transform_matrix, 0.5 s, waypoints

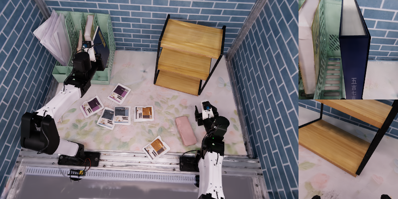R 263 -308 143, 96 14 -25, 21 -94 26, 58. L 457 235 266, 95 -8 -29, -4 -99 12, 9. Camera -164 -33 959, 48 0 -87, 4 -100 3
right matrix: 0.201 0.209 0.957 0.263 0.303 -0.942 0.142 -0.308 0.932 0.261 -0.252 0.143; gripper: 0.058
left matrix: 0.298 -0.045 0.954 0.457 0.098 -0.992 -0.077 0.235 0.950 0.116 -0.291 0.266; gripper: 0.009

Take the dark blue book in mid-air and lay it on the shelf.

right matrix: -0.086 0.332 0.940 0.264 0.563 -0.762 0.320 -0.289 0.822 0.556 -0.121 0.183; gripper: 0.045
left matrix: 0.553 -0.182 0.813 0.434 0.244 -0.897 -0.367 0.170 0.796 0.402 -0.452 0.258; gripper: 0.000
